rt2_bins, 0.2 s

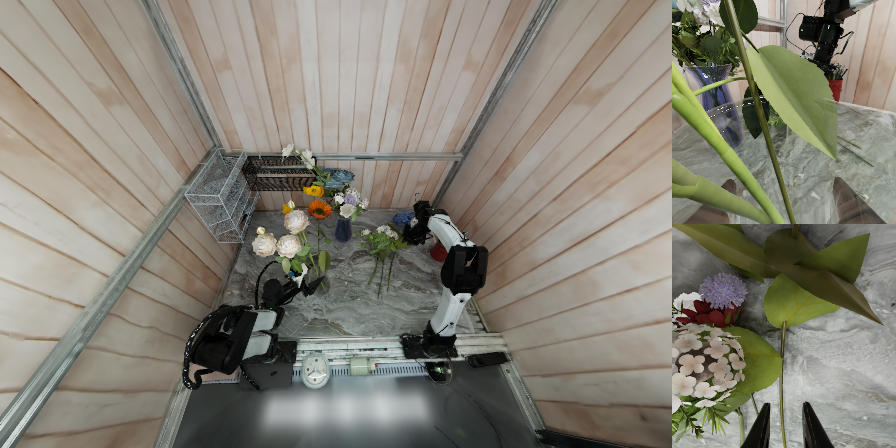R 422 -296 117, 19 14 -97, -37 -91 -20, 21. L 251 126 165, 57 -82 0, -82 -57 0, 67. Camera -110 63 897, 64 -2 -77, -3 -100 1

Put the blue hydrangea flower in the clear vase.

0 130 127 116 135 126 125 194 128 128 128 128 128 128 183
